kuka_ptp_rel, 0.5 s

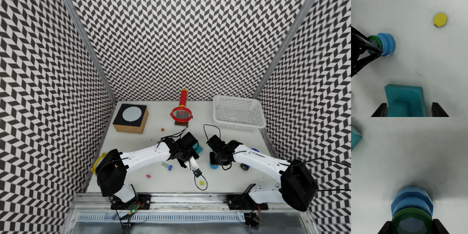R joints 39 78 46 -49 7 40, 202 -166 54, 18 0 -98, -3 -100 -1, 44. L joints -56 90 64 -37 11 92, 182 -28 117, 7 -50 -87, -46 75 -47, 50. Camera -118 68 881, 62 0 -79, 0 -100 0

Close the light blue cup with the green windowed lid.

R: PTP_REL {A1 0.21, A2 -0.04, A3 0.09, A4 -0.18, A5 0.04, A6 0.21}
R: GRIP(0.0)
L: GRIP(50.3)
